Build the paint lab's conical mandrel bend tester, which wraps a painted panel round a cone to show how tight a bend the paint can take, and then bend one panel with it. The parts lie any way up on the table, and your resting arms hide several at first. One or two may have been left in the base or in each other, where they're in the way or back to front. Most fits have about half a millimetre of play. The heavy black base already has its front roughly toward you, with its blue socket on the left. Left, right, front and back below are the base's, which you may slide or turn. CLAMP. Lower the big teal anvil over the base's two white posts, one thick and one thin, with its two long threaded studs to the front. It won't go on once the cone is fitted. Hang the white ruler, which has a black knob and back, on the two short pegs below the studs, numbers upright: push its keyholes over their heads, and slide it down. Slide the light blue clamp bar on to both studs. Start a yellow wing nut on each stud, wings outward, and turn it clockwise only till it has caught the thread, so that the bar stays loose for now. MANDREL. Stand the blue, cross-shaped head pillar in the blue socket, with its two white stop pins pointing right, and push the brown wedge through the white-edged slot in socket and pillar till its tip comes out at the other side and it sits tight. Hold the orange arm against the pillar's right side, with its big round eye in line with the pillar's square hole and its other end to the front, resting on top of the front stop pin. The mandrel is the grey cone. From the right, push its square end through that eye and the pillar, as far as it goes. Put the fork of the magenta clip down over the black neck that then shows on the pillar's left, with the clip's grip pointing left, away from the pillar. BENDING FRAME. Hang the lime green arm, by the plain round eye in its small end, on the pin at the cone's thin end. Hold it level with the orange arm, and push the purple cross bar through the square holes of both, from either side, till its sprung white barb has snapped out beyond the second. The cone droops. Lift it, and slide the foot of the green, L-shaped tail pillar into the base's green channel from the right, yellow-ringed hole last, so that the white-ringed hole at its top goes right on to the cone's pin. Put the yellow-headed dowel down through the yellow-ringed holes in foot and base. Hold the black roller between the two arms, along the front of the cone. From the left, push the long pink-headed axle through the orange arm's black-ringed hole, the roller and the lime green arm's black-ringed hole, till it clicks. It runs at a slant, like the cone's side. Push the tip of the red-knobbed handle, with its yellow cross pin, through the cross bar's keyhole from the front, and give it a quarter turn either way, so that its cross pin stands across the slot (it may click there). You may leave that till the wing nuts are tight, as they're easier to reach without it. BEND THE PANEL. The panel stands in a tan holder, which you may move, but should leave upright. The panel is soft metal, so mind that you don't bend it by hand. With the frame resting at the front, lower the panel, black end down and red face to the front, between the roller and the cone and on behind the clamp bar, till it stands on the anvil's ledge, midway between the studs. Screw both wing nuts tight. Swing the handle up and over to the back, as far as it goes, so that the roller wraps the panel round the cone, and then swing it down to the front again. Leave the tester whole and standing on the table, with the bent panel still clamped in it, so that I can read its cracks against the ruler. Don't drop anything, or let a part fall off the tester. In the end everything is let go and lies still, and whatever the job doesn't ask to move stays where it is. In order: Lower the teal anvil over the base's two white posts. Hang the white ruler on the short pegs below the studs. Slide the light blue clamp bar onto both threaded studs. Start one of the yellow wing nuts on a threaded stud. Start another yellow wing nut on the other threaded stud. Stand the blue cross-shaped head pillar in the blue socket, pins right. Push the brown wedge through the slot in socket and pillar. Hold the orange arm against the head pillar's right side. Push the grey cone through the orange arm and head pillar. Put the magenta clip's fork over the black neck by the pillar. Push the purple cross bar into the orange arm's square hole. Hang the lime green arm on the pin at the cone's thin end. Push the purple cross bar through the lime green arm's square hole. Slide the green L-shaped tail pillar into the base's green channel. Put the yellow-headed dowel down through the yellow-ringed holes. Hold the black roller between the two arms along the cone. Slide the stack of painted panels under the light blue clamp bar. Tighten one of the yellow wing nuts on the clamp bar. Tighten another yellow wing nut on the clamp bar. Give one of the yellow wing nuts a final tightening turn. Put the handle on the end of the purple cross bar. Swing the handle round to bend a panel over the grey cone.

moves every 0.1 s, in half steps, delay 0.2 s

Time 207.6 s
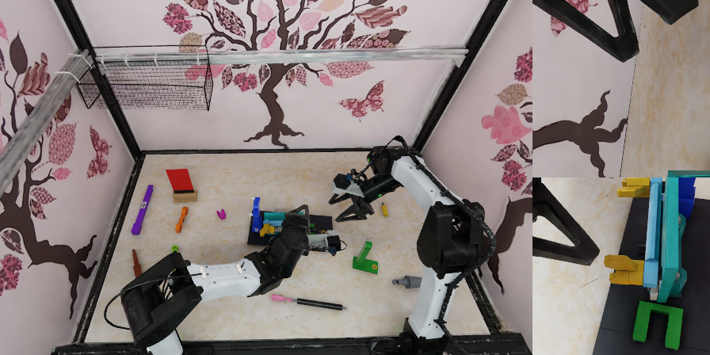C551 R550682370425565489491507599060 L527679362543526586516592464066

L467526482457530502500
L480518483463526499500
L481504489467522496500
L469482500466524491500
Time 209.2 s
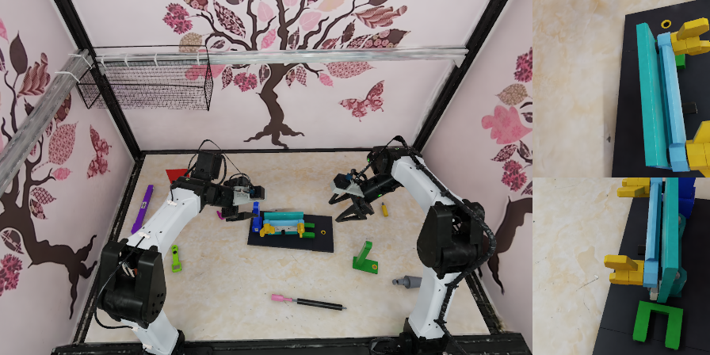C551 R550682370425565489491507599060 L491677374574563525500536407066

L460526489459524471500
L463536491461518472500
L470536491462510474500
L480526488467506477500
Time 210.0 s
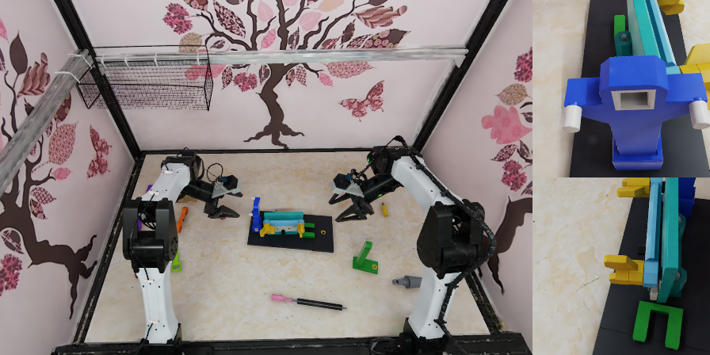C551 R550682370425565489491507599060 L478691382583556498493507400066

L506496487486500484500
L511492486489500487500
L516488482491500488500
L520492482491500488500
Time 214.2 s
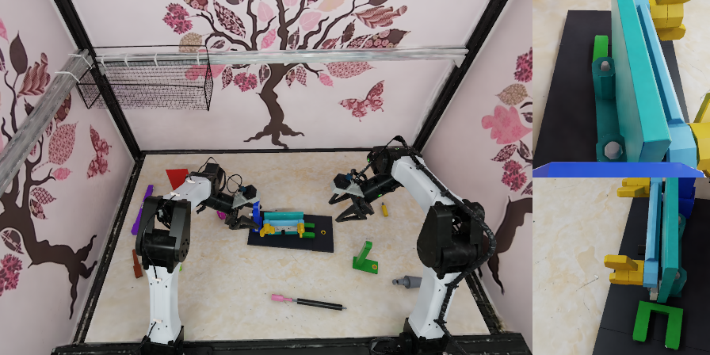C551 R550682370425565489491507599060 L493701378587549492492497400066

L498502503
L499504502
hold
hold
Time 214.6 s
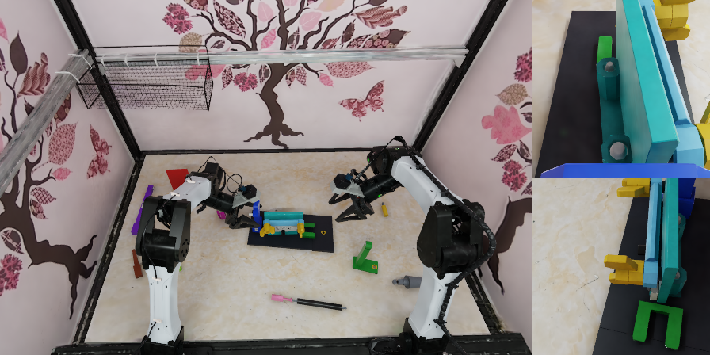C551 R550682370425565489491507599060 L493701379587549493493498400066

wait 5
L498502499500500500460
L498502499500500500460
L498502499500500500460
L500502500500500500471
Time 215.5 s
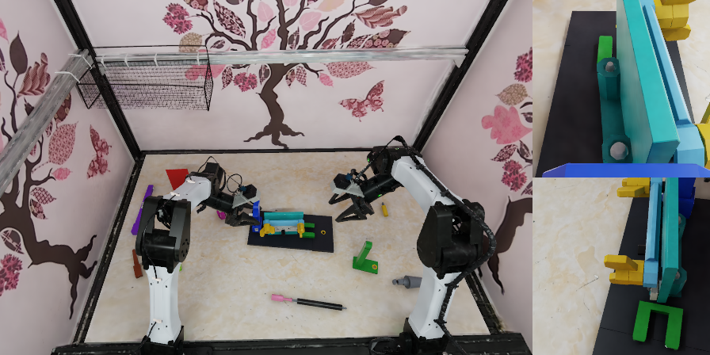C551 R550682370425565489491507599060 L493701379587549493493498400039

L500502500499500502471
L500502500499500502471
hold
hold
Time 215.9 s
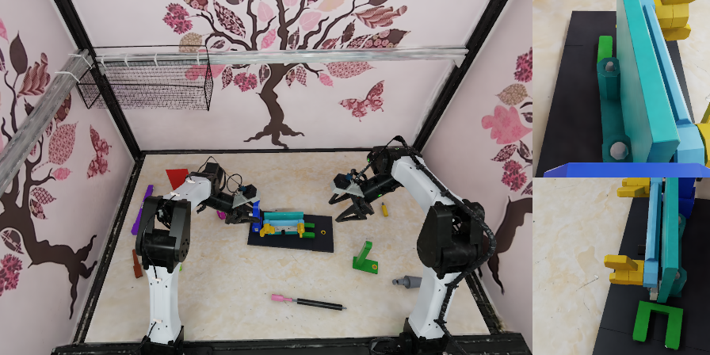C551 R550682370425565489491507599060 L493701379587549493493498400030

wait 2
L499494502
L500488504
L500480504
L500474507502500501490
L501468505
L502464504
L502460504
L502454504
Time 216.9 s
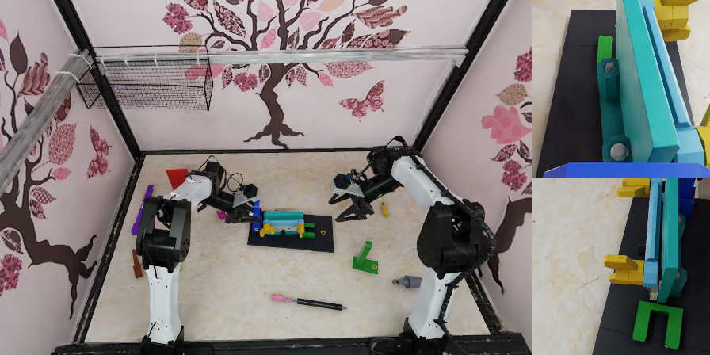C551 R550682370425565489491507599060 L493700379586550492492498400030

L503450502
L503446499
L503442499
L503438499
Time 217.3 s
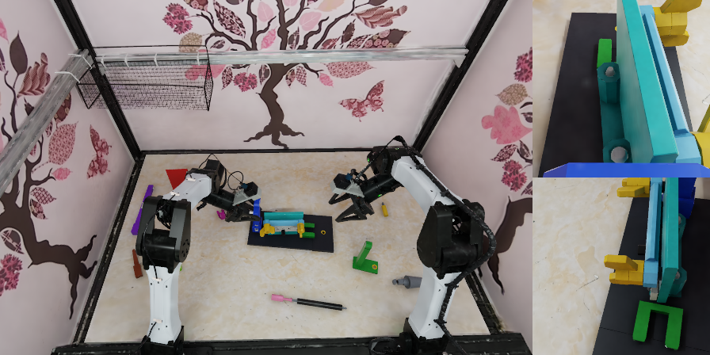C551 R550682370425565489491507599060 L493699379586551492492497400030

L502442497
L502450497501500494490
L502458497
L502462497
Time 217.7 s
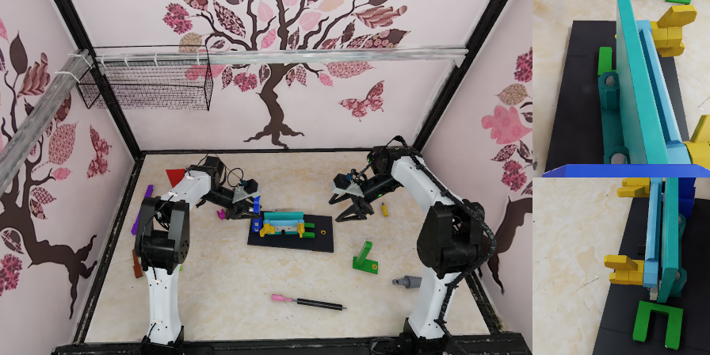C551 R550682370425565489491507599060 L493695379586551492492498400030

L502462497
L502462497
L502466497
L503474499
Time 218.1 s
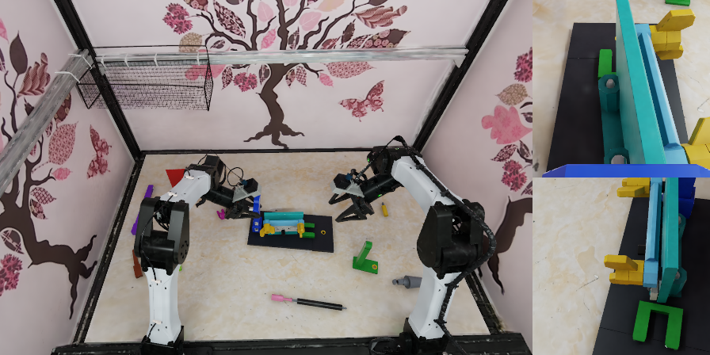C551 R550682370425565489491507599060 L493694379586551492492498400030

L502486504
L503494507
L501498505
L501500505
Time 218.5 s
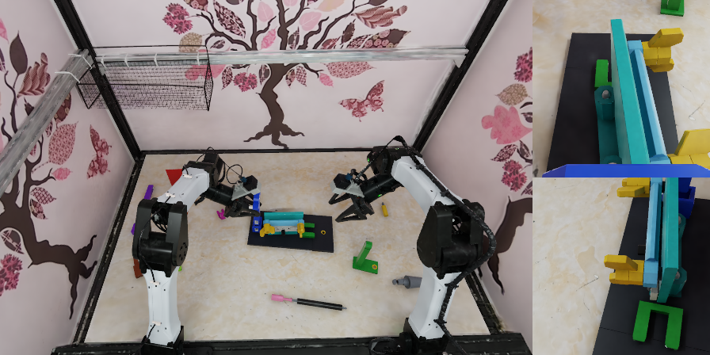C551 R550682370425565489491507599060 L494690378586550492492497400030

L501502505
L500502504
L500504504
L499504502
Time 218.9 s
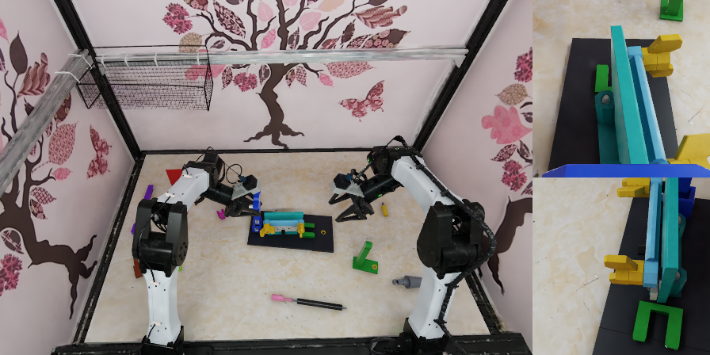C551 R550682370425565489491507599060 L494690378587549492492497400030

L499504502
L500504500
L500504500
L500504500
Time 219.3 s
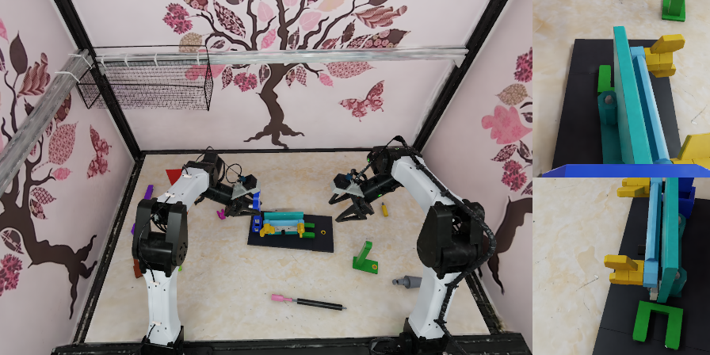C551 R550682370425565489491507599060 L494690378587549492492498400030

R495508497512496491500 L488488500497498501490
R489518495525490482500 L477472500494496499490
R483522494541488476500 L466474498483486501490
R475516494551486475500 L462484493471480501490
R476506502558488477500 L460494485461474502490
R478502513560490478500 L459494479456470503490
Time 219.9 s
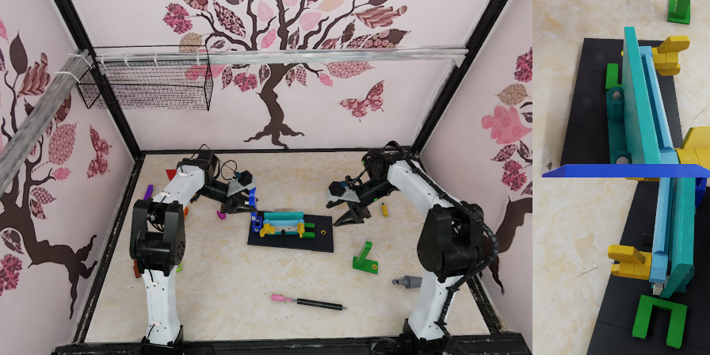C551 R547686368430571490486500599060 L490687380587548495497495400030

R477502519562494479507 L463490480452466501490
R475500522564496480507 L472488485453464500490
R475492522565498486500 L487488487454464498490
R473484526567500490500 L497488489455464496490
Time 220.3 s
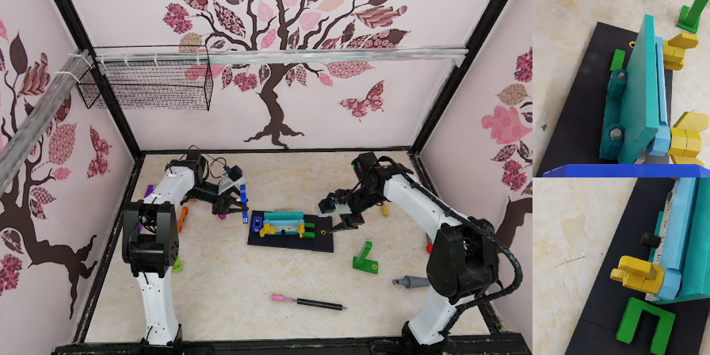C551 R543688365438578503476477594064 L483687380587549500513477404030

R473474526567502494500 L509484494458464493490
R470468526568504497500 L514482497458464493490
R468458525567506501500 L521478496458464488490
R469452523570506505500 L525478497458464488490
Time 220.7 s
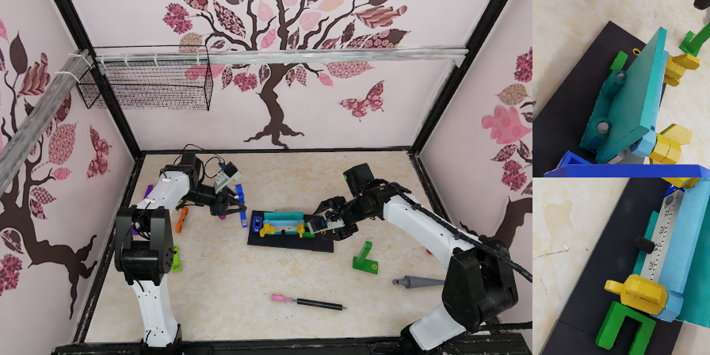C551 R538689362443579520470456585066 L482685379588548505529456415030

R470444522569508509500 L527476493459466487490
R471436520569510514500 L530472493460468485490
R473426517570512519500 L532470489462470482490
R474418512570514524500 L531470488462470482490
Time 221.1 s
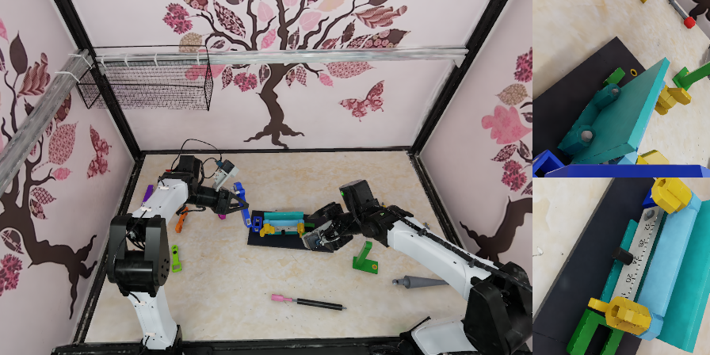C551 R534687359443572539467437570066 L483683378588545512541438433030

R477412507569514528500 L529468487463472480490
R481404505567516532500 L529466487463472480490
R487400499566518538500 L527466486464474478490
R493394493563518543500 L527466486464474478490
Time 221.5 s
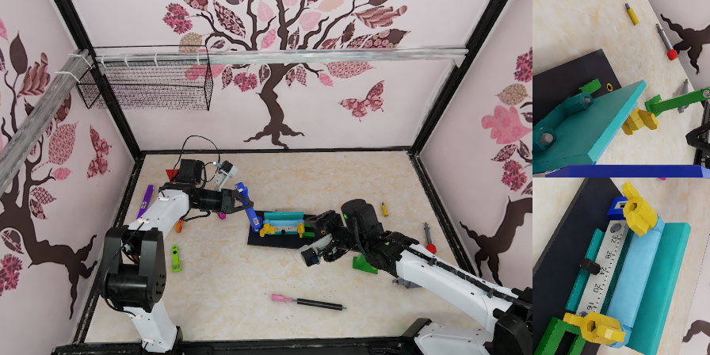C551 R531684354440557555471420552066 L486679376590540516543422455030

R499390486561518549500 L530466490464474478490
R506386483559518553500 L530468493464472478490
R512392472554516554500 L539470493470474480490
R515398464550512556500 L546472493476476481490
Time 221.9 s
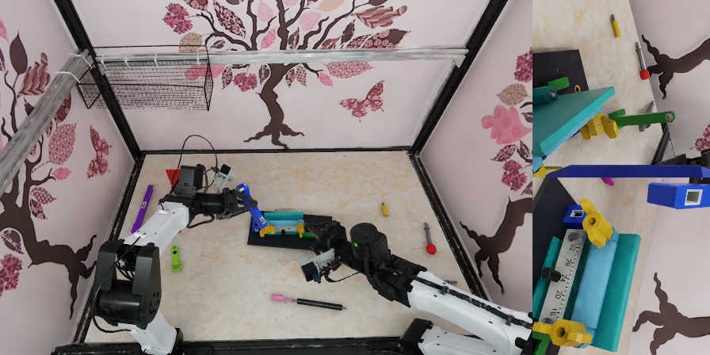C551 R530679348436536568482407533066 L489676372592534520538410479030

R517412464542508554500 L560468494479476480490
R516422465537508551500 L566466496480476479490
R513426482528508543500 L548470506489478484490
R511418493524508541500 L539470505497482486490
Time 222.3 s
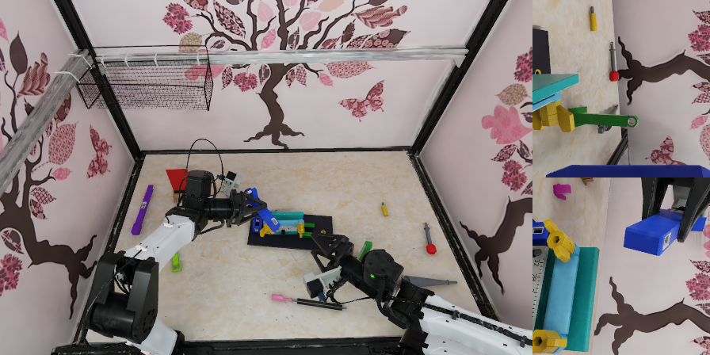C551 R531676340432515572497402517066 L497673367594529520529404499030

R510414504524508538500 L533470504502484489490
R509418501522506537500 L533474499505486489490
R507426500520504533500 L533476496506488490490
R505436503516504528500 L525476501508490491490
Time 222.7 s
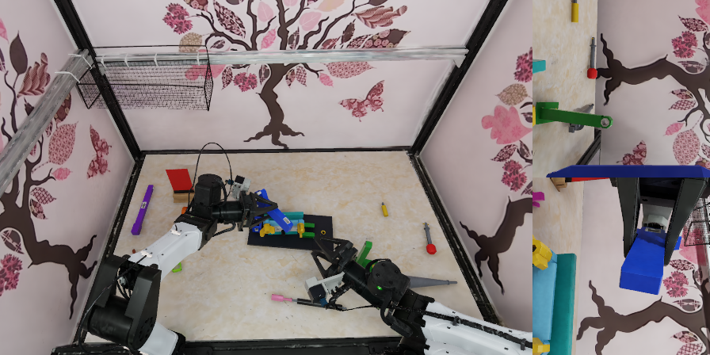C551 R531673338431504572505401511066 L504671365595524521523403509030

R502444508513506524500 L518474509510488492490
R501448510511506523500 L515472509511488493490
R500450512513506522500 L515472507513488494490
R500442512513506522500 L515472507513490494490
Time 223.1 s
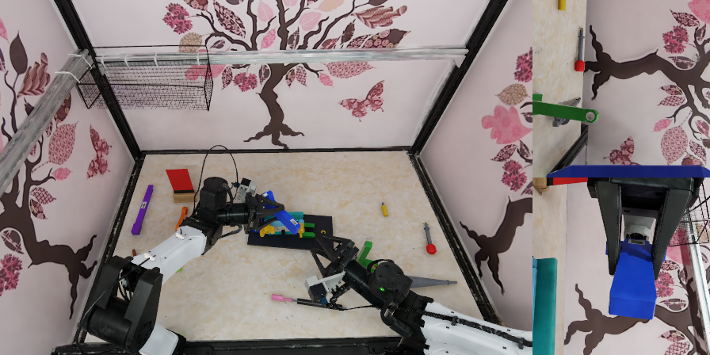C551 R531671338431500572509401508066 L508669362596521520519403512030

R502436513513506524500 L513472506513490494490
R502432513515506525500 L512476507513490494490
R503428511515504525500 L508478510515488495490
R503424507517504527500 L504482512515488495490
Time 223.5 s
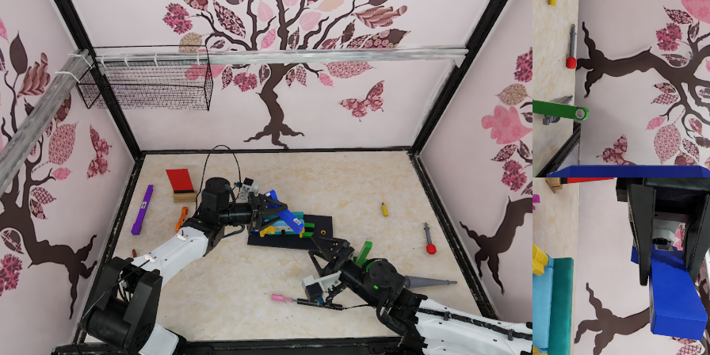C551 R530674339431503572506401510066 L510668361596519519517402513030

R505422508517504527500 L502484513514488497490
R505422508517506527500 L502486513514488497490
R505424508517506527500 L502486513514488499490
R506428506515504525500 L503488511513490498490
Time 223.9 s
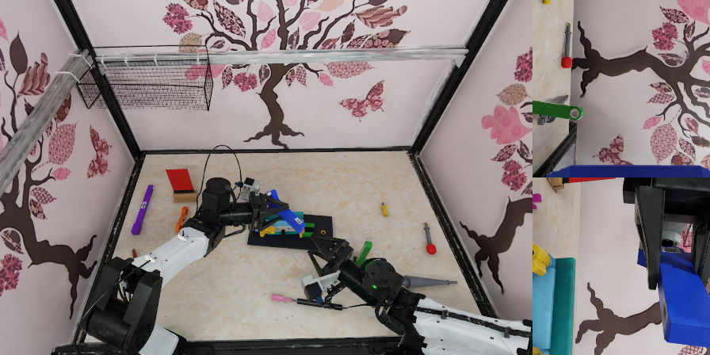C551 R529675339431504573506401510066 L510667361596518519516402512030

R505442503511504521500 L501488510510492499490
R506460501509502515500 L499494509508496498490
R504474500506502509500 L500498504
R502490501
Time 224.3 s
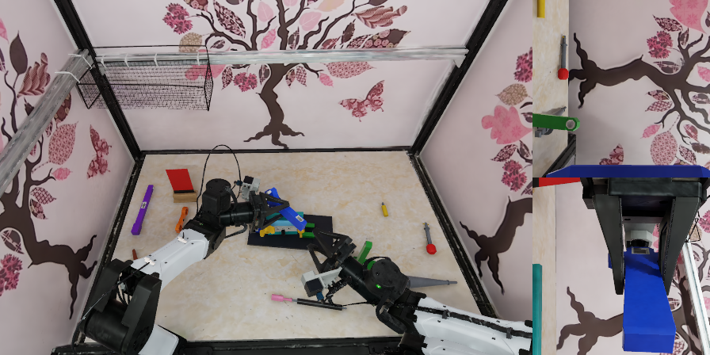C551 R529667340432494573515401506066 L511665362596517524515401508030

hold
hold
R500504500 L500504500
R500506500 L500504500
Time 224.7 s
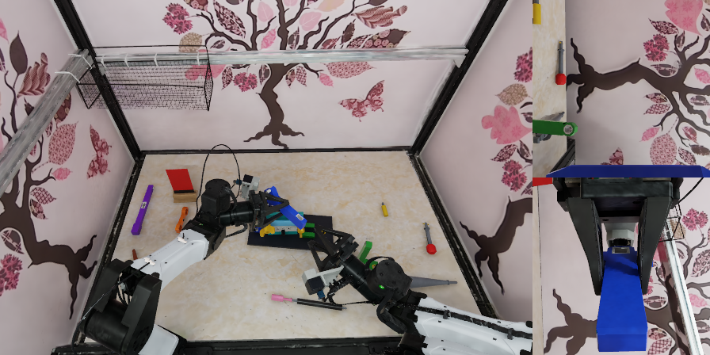C551 R530665340433490573518402503066 L511664363596516525514401507030

R500506500 L500504500
R500506500
R500506500
R500506500
R500506500
R500506500
R487496513502498501500
R474486524503496502500
R466482533505498503500
R463480529504496505500
R470478522506496506500
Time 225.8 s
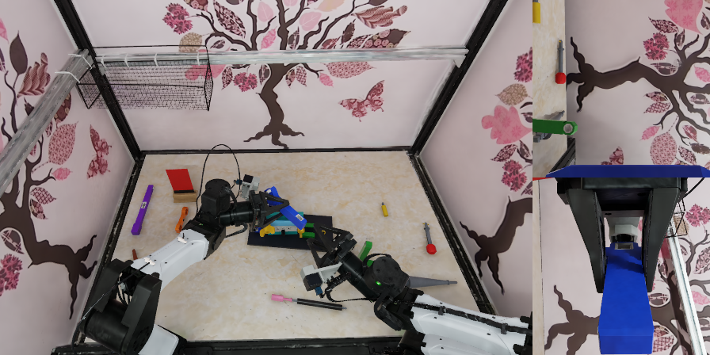C551 R528666343434492575517401504066 L511664362596515525514401506030

R480476514507496507500
R482480510506496506500
R483484508504496505500
R482484510504498505500
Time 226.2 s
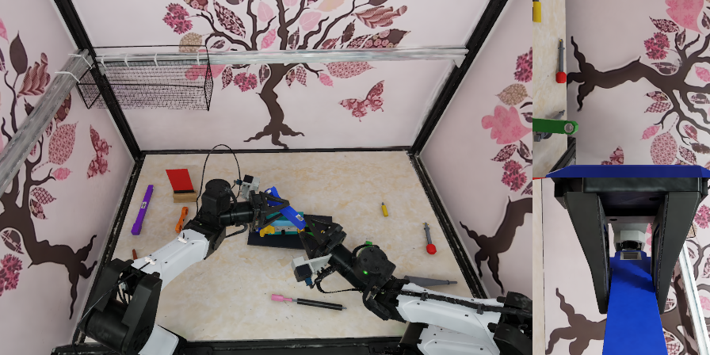C551 R524666348434493575516401504066 L511665362596516524515401506030

R481486512504498505500
R484488511
R484488511
R488486509
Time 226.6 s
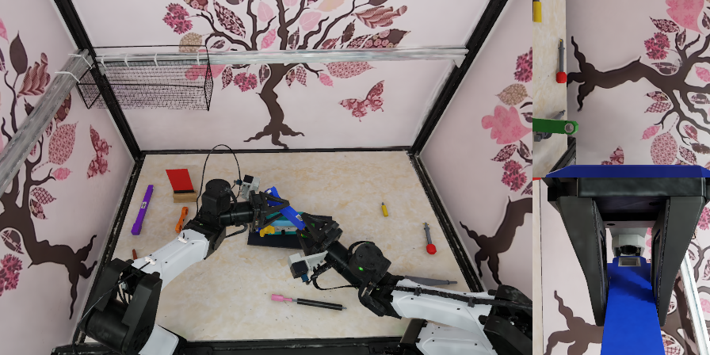C551 R522666350434493575516401504066 L511665363596516524515401507030

R490486505504498505500
R493486500504498505500
R494488499
R494488499
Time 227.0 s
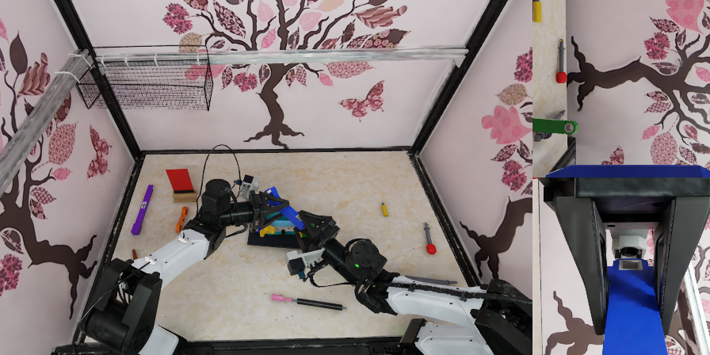C551 R521666351434492575516401504066 L511665363596516524515401507030

R494490499
R494490499
R497494498
R497496498
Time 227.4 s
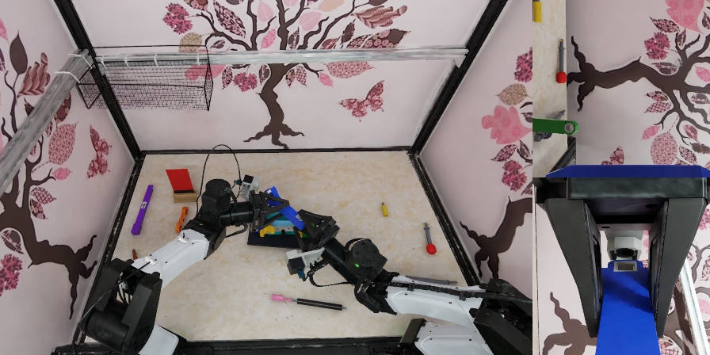C551 R521665351434491575517402503066 L511665363596516524515401507030

hold
hold
hold
R500502500498498499460
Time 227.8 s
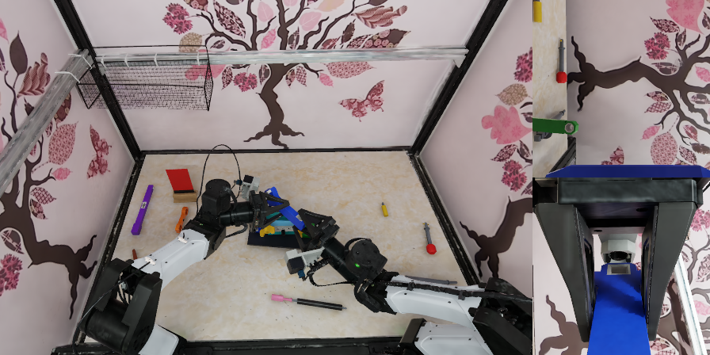C551 R520664351434490574518402502066 L511665362596516524515401507030

R500502500498498499460
R500502500498500499460
R500500500500500500470
R500498500500500500471
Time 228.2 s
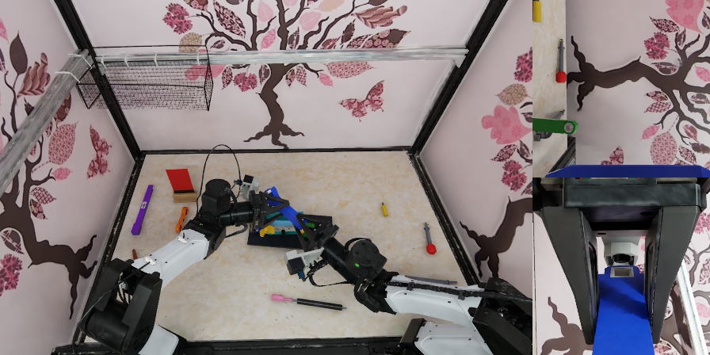C551 R520664351433490574518402503030 L511665362596516524514401507030

R502498501500500500471
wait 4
L500500500499500502514
L500500500499500502511
L500500500500500500510
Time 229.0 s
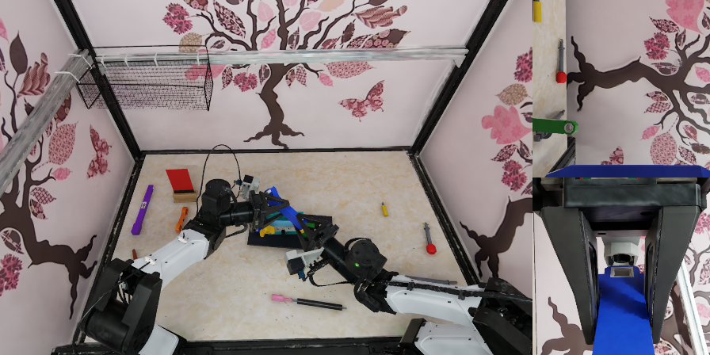C551 R520664351433490574518402503030 L511665363596516524514401507030

R501494498
R501492498 L500496500
R501492498 L500496500
R501492498 L500496500
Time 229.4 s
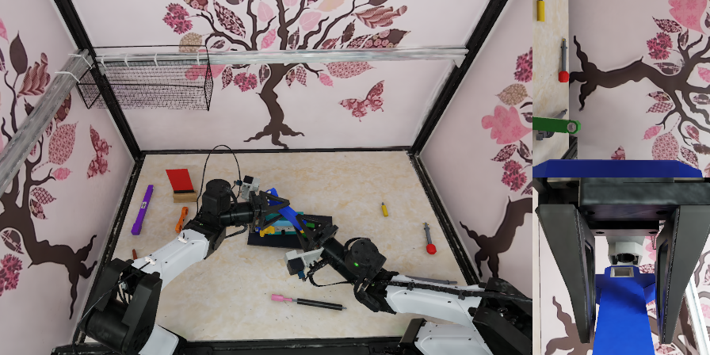C551 R520665351433492574517401504030 L511665362596517524515401507040

R501492498 L500496500
R501492498 L500496500
R500494500 L500496500
R500494500
R500496500
hold
L482500491499504502500
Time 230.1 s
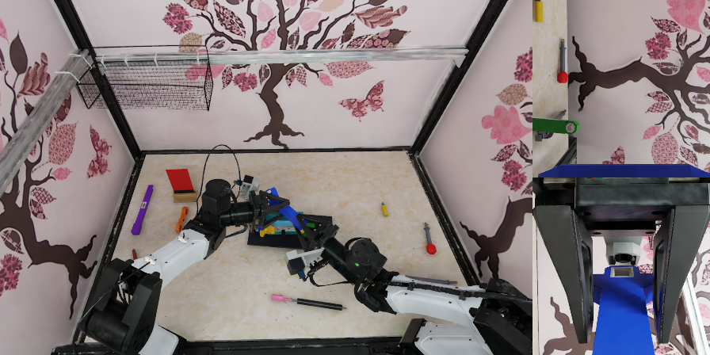C551 R520665351433491574517402504030 L511665362596516524515401507040

L464504483499508502500
L450502481499506502522
L445500483499502502522
L453504481498502503512
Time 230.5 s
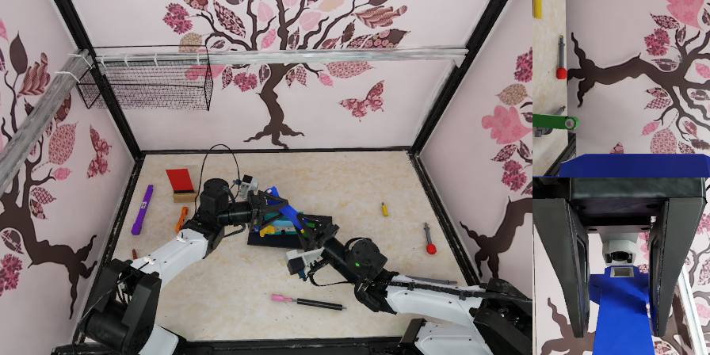C551 R520664351433490574518402503030 L509664362596515523514401506045

L463508480495502504500
L475514483495502504500
R500504500487498511490 L478516482493500503500
R500504500475498522490 L480516483493500503500
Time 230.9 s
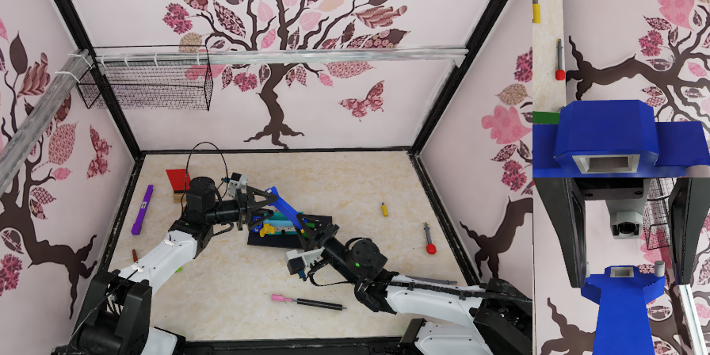C551 R520664351433490574518402503030 L502662362596514524514401505062

R500504500466496533490 L474514484495500504500
R500504500461496537490 L473510486
R500504500460496539490 L476512485
R500506500442494556490 L483514485
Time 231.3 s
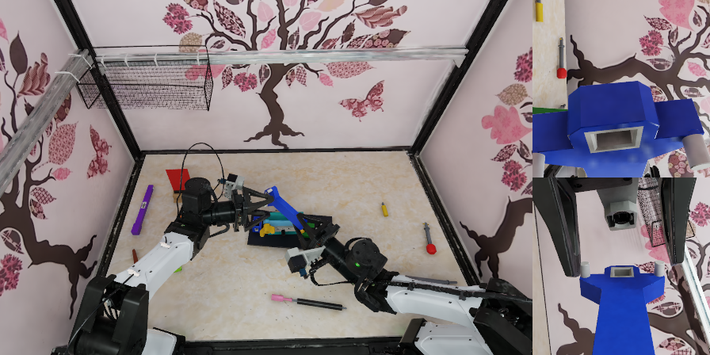C551 R520664351433490574527405512030 L499662361596515524514401505062

R500506500424492575490 L489516487
R500506500410490590490 L491516488
R498508499403490598490 L491516488
R498506499398490602490 L492516490
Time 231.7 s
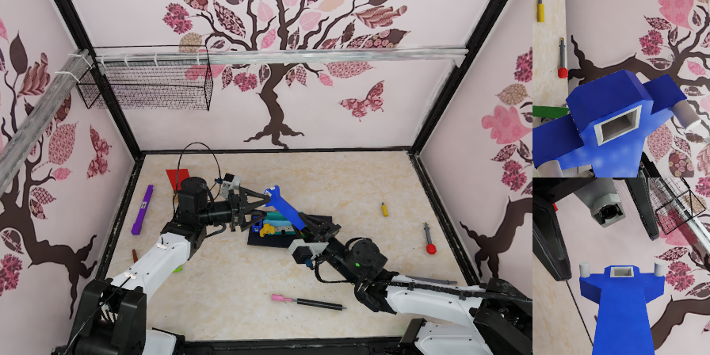C551 R520664351434491575551422536030 L498661361596515524514401505062

R498508499397490604490 L492514490
R498508499397490604490 L494512491
R500508500396490605490 L497508493
R500508500396490605490 L498506496
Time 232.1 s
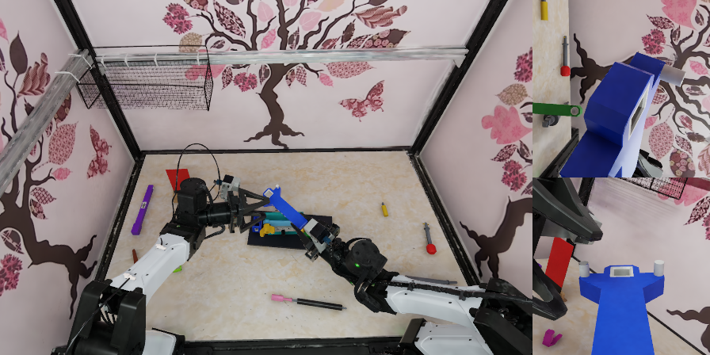C551 R520665351434494575574477563030 L497662360596516524515401506062

R500508500396490605490
R498508499399490605490
R498508499399488605490
R498508499399488605490
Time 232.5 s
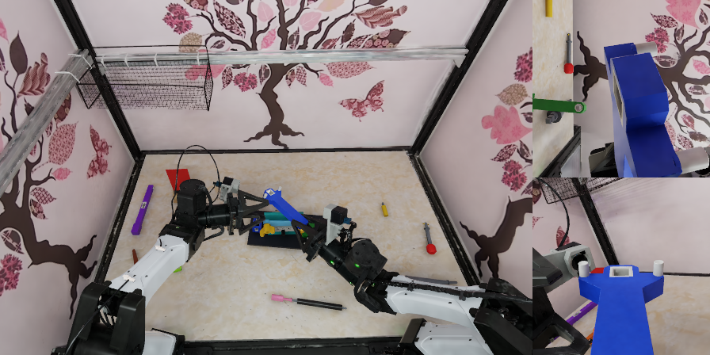C551 R520665351434496575566545560030 L497663359596517523516401507062

R499508502399490605490
R499508502399490605490
R498508499399490605490
R498508499426492575490
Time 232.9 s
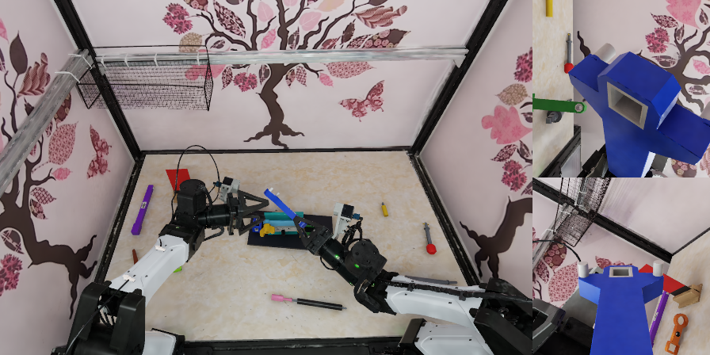C551 R520665351432497574526592528030 L497663359596517523516401507062

R498508499454496545490
R497508501476498520490
R497508501488500509490
R498508499493500503490
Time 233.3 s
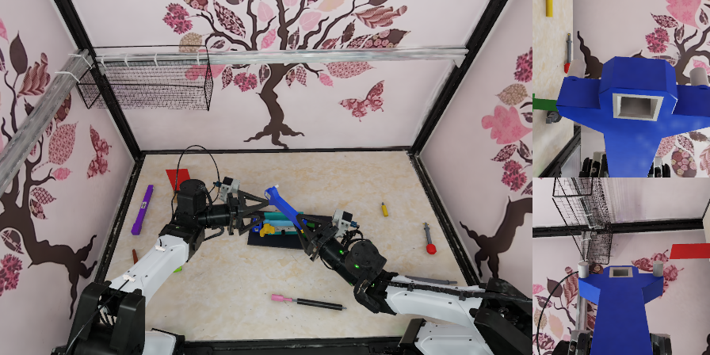C551 R520665351431496573490599496030 L497663359596517523516401507062

R498508499
R497506501
R499508502
R499508502
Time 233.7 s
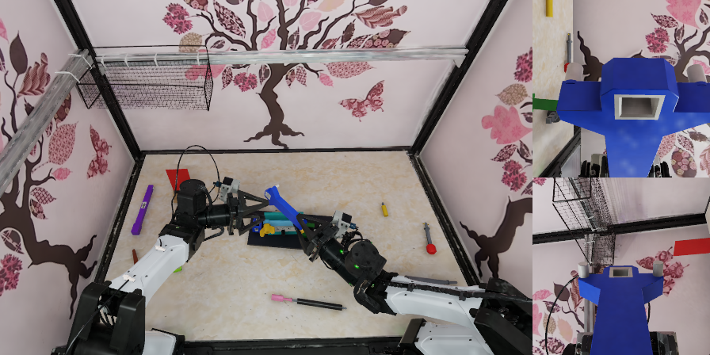C551 R520665351431496573486599492030 L497663359596517523516401507062

R497506501
R497506501
R498504499
hold
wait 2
